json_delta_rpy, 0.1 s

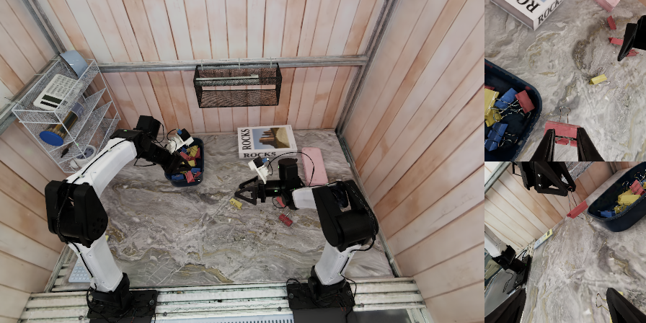R 316 -71 141, 10 98 -18, 76 -19 -62, 80. L 401 121 185, 17 -64 -75, -82 -51 26, 20. Camera -142 -72 857, 64 -1 -77, -4 -100 -2

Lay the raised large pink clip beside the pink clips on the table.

{"right": {"position": {"x": 4.4, "y": 13.1, "z": 1.2}, "rotation": {"roll": 0.7, "pitch": -2.0, "yaw": 1.6}}, "left": {"position": {"x": -5.8, "y": -4.3, "z": 3.2}, "rotation": {"roll": -2.2, "pitch": 0.0, "yaw": -1.5}, "grip": 0.09}}
